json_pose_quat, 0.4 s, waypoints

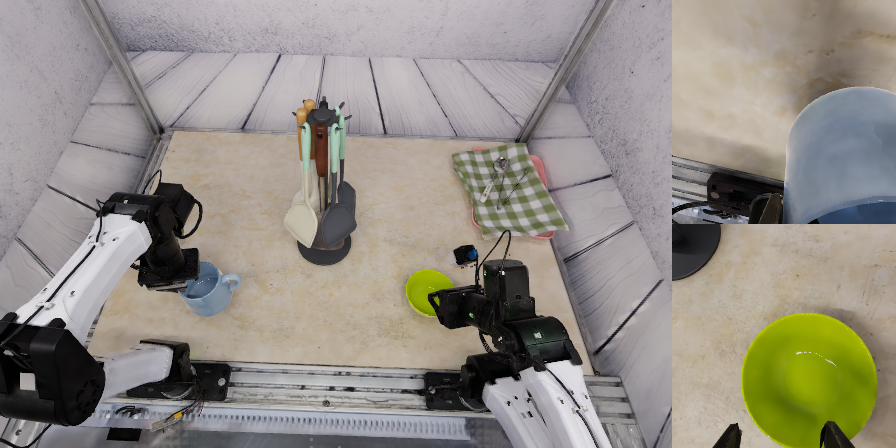R 164 -233 115, 56 34 -75, 26 -94 -22, 41. L 160 309 123, -6 10 -99, 22 -97 -11, 6. Camera -142 -11 825, 56 1 -83, 3 -100 2
{"right": {"position": [0.164, -0.233, 0.115], "rotation": [0.150, -0.932, -0.091, -0.317], "gripper": 0.041}, "left": {"position": [0.160, 0.309, 0.123], "rotation": [0.051, -0.992, -0.111, 0.025], "gripper": 0.006}}

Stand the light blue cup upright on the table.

{"right": {"position": [0.147, -0.168, 0.129], "rotation": [0.240, -0.848, -0.338, -0.331], "gripper": 0.048}, "left": {"position": [0.152, 0.174, 0.131], "rotation": [0.054, -0.997, -0.038, 0.033], "gripper": 0.000}}
